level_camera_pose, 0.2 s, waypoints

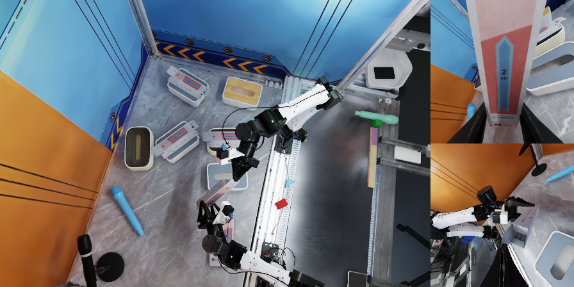R 74 992 170, -33 39 -86, -54 67 51, 2. L -32 1122 87, -29 28 92, 76 65 4, 48. Camera 1299, 0 96 29, 100 0 0
R518748293467539414446567551002 L492780272471528592576565504048

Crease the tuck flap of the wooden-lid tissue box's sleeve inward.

R520747290478528406441573535000 L492781272472528592576565503036
